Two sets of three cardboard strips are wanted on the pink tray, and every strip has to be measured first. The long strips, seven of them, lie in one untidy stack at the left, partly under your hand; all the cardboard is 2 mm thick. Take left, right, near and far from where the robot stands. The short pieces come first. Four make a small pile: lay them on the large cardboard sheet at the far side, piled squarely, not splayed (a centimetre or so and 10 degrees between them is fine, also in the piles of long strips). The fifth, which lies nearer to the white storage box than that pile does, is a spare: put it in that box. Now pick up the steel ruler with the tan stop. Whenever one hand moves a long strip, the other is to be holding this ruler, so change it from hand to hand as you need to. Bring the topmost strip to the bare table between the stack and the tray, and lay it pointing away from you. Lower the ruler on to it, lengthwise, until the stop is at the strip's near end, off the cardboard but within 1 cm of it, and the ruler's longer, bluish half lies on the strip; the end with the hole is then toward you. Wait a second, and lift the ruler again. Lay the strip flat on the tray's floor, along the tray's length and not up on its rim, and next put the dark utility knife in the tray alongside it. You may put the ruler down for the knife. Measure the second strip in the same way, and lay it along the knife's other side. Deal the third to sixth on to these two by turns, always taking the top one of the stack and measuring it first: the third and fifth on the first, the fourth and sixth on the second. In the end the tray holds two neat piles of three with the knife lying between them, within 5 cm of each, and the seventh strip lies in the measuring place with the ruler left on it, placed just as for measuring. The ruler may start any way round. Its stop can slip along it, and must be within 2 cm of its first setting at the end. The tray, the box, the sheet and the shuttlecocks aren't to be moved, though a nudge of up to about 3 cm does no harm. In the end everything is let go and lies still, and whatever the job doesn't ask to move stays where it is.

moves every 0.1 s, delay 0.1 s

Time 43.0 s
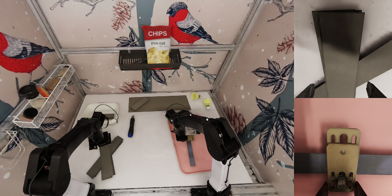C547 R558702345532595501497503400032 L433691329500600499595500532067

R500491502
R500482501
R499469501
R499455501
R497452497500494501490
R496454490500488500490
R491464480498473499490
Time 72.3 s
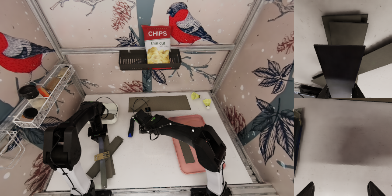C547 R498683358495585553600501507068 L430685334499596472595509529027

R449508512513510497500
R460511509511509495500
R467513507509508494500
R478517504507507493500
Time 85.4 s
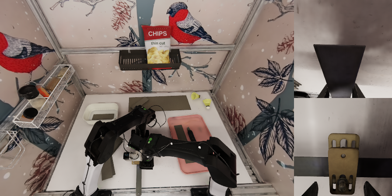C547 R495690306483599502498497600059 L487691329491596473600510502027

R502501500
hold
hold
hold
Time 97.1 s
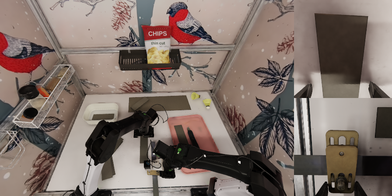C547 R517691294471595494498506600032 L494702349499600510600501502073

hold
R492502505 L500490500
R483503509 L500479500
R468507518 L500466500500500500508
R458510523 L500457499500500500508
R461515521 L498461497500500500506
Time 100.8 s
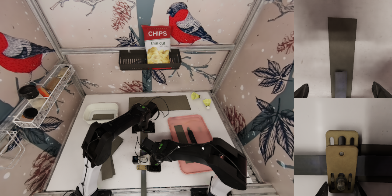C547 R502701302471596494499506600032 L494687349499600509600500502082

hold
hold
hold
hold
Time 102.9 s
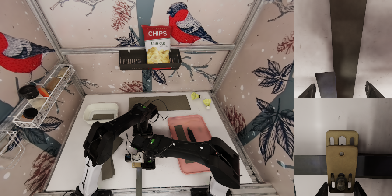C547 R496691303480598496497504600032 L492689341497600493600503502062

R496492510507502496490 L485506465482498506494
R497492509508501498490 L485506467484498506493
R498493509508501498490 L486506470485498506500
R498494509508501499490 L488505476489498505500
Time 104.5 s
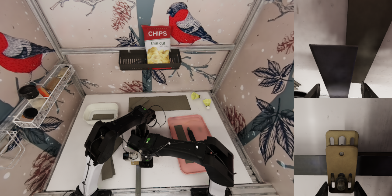C547 R495690306486599502498497600032 L487691329491596473599510502052

R500497499
R500498499
R500498499
hold
hold
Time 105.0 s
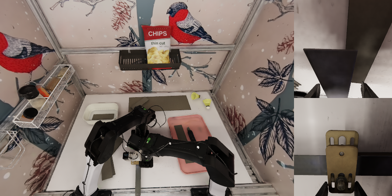C547 R495689306485599503498497600032 L487691329491596473599510503052

hold
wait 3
L500499501500500500461
L500499501501500500461
L501499501500500500480
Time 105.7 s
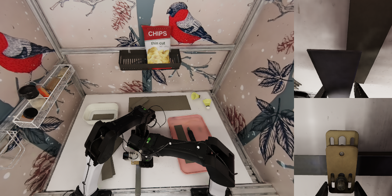C547 R495689306485599503499497600032 L487691329490596473599511503030

L503499501501500499487
L503499501501500499487
L502499501501500499487
L502499501
L502499501
R499501500499500501520 L502499501
R499500500499500501520 L502499501
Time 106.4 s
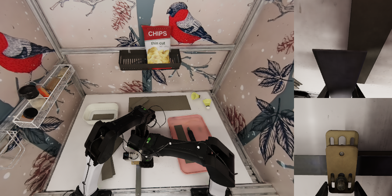C547 R495689306485599503498497600034 L487691329490596473599511503027

R499501500499500500515 L502499501
R503501501
R505501501 L497498500
R504501501 L498498500
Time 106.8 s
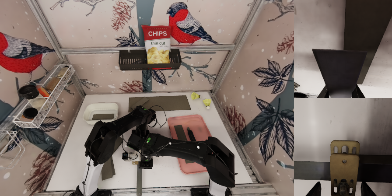C547 R494689306483599501497498600051 L488691329491596474600510502027

R514501502501502498507 L492497500
R524500503501502498507 L486497500
R535499511501508498512 L470494500
R539496520501513500508 L455492502
R529497533501526501505 L443490504
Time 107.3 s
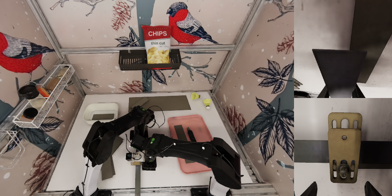C547 R500689306484599501500499600063 L484690328491596473599510504027

R518500540501537501500 L439490506
R506502544501544501500 L438492505501505500490
R500503547501548502500 L439493505501506500490
R495505550501551502500 L445495504501506501490
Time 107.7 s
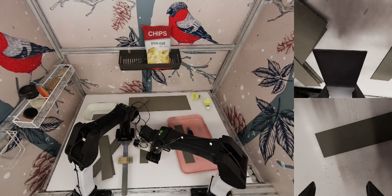C547 R506687317483598507532499595065 L465687329494596472599508508027

R494508549501552502500 L452496503501507501490
R491510548501553501507 L465497502500507502490
R489511547502554501507 L475499501500507502490
R488512544502553500508 L484500499499506502490
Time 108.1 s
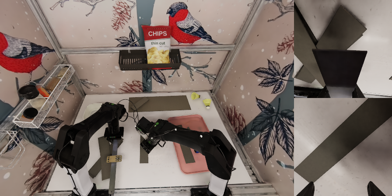C547 R501688331485598515572500569070 L452685331494596473599508507027

R490513541502552499505 L489500497499505502490
R494514534502548498506 L492500497499504502490
R498514529501544497500 L492500497499503502490
R504516522501536497500 L493500497
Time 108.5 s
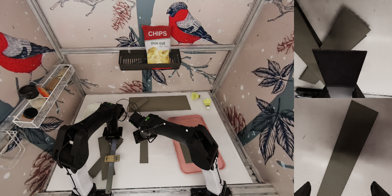C547 R494690342491597522595502531079 L450685331494596473600508504027

R506516518501529496500 L493500497
R509524513501520495500 L494500498
R508530512501513495500 L495500498
R509530510501508495500 L497500498
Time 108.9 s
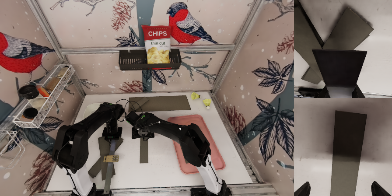C547 R492692346496597523600503507079 L449685331492596473600509502027

R508527509501506496500 L498500499
R509525508501505496500
R509524507501504496500
R509525507501504495500
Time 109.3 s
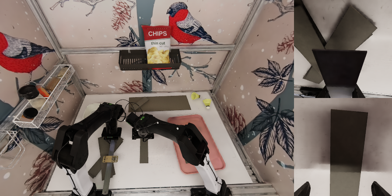C547 R492696346496597523600503505079 L448685330491596473600509502027

R509525506501504495500
R509522506501504495500
R510519506501504495500
R509517506501503496500
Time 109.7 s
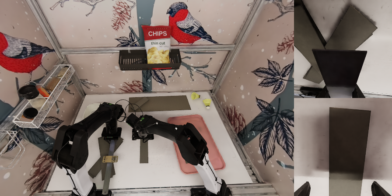C547 R492699347496597523600503504079 L448685330491596473600509502027

R510516506501503495500
R510516505501503495500
R509514505501503496500
R507509503501502497500
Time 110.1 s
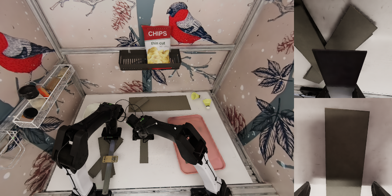C547 R493701347499597523600501503079 L448685330491596473600509502027

R503503502
R502502501
R502502500
R502502500
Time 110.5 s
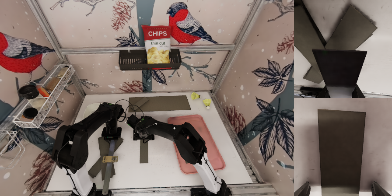C547 R494702348500597524600500502079 L448685330491596473600509502027

R502502500
R502502500
R502502500
R502502499
R502502499
R502502499
R502502499
R502502499500500499460
R502502499500500499460
R502501499499500499478
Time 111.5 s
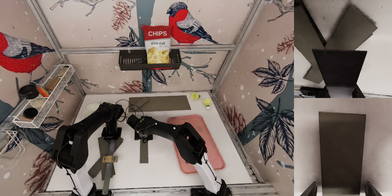C547 R493702349500597525600500501056 L448685330491596473600509502027

R502501498499500499489
R503501497498500499489
R503501497498500499489
R503492497
R502482497
R502470498
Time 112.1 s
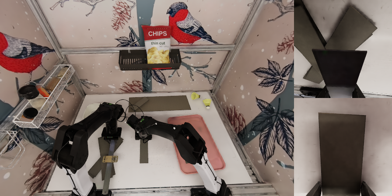C547 R494702349500597525600500501050 L448685331491596473600509502027

R500459499
R514452501
R531451501501498502490
R558458501501497503490
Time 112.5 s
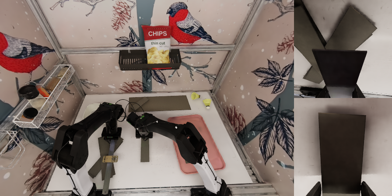C547 R499697349505597523600495500050 L448685331491596473600509502027

R573462503502495504490
R577469505503493506490
R570474509504491508490
R565478510505489509490
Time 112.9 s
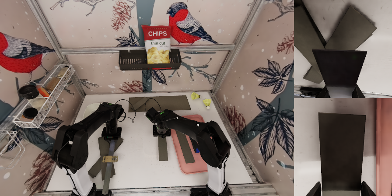C547 R527692348509598519600491498050 L448685331491596473600509502027

R562479510506488509490
R563480511506487509490
R564480512507487509490
R564481513507486508490 L509501499
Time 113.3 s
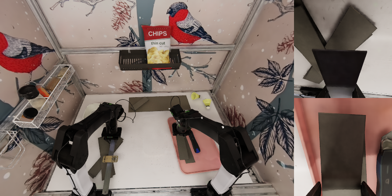C547 R555692349507598517600493498050 L448685331491596473600509502027

R563481512507485507490 L517501499
R554483513508484507490 L534503499
R546484512508484506490 L548506497
R528492512508485506490 L556508495
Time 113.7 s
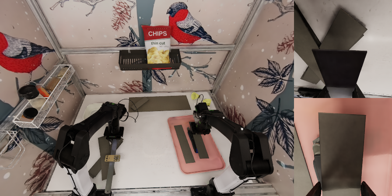C547 R581692350504599516600495500050 L454684332491596475600509500027

R515500512508486505490 L557509494498497500490
R500508512508488505490 L556510494498495500490
R492515512507490505490 L555511494498495501490
R489511513507492505490 L548512493498495501490
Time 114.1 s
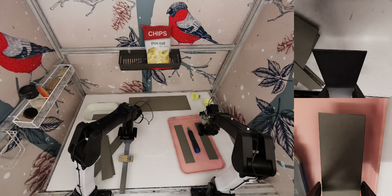C547 R590696350502599517600497507050 L472686331491597476600509498027

R490504515508494505490 L542513492498495501490
R490497517509495505490 L529511492498495501490
R490498516508496505490 L521509495498496501490
R491499513507496505490 L512507496498497501490
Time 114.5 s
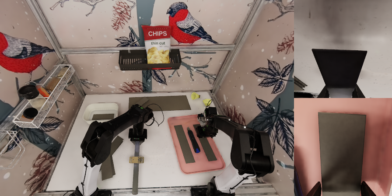C547 R590700350501598518599497510050 L485689330492597475600508500027

R491500511506496504490 L506505496498497501490
R491499509505496504490 L503505495498498502490
R491497508504497504490 L503505495
R491496507504497504490 L503505495
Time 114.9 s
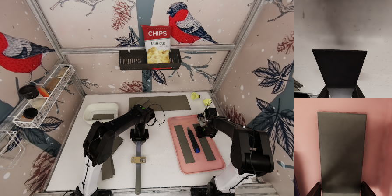C547 R590702351501598521599497510050 L487689331492597475600508502027

R491496507503497504490 L503505495
R491496507503497504490 L502504495
R491496506503497504490 L501502497
R491496506503497504490
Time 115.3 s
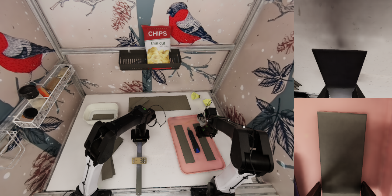C547 R590702352500598521599498510050 L487690330491596474599510502027

R493495505503497503490
R495495504502498502490
R498495504
R499495504
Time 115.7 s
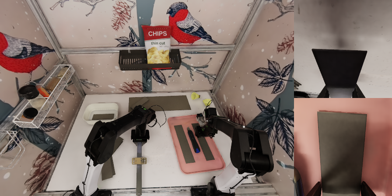C547 R588702352497598522599501512050 L487690329491596474599510503027

R500496503
R501496503
R501496503
R501496503
R501496503
R501496503
R501497502
R501498501
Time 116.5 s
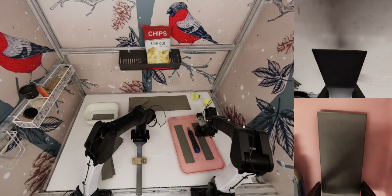C547 R588701353496597522599501512050 L487690329491596474599510503027

hold
hold
hold
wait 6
R500500500500500500514
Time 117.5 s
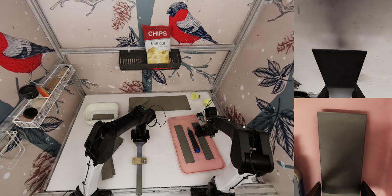C547 R588701353496597523599501512050 L487690329491596474599510503027

R500500500500500500513
R500500500500500500509
hold
hold
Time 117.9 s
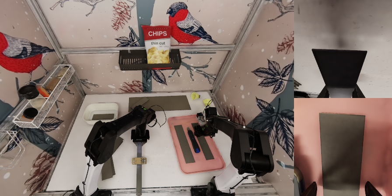C547 R588701353496597523599501512062 L487690329491596474599510503027

hold
R500491500
R500482500
R492463494500496500500
R483451486499492499500
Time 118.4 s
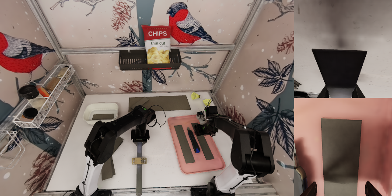C547 R588697354497597525599500512062 L487690329491596474599510503027

R460464469497479499500
R441484454494467498500
R430505442491460497500
R429516437489458496500
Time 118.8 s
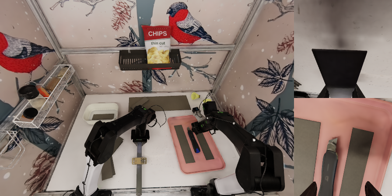C547 R575682350493595530594496534062 L487690329491596474599510503027

R431516440490458495500
R433513443492459495500
R435512445494460495500
R437512445494460495500
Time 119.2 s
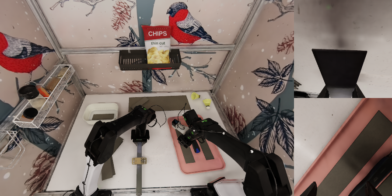C547 R550684333485597520567496574062 L487690329491596474599510503027

R439512446495461494500
R440512447495461493500
R445512455495464493500
R448511463496467493500
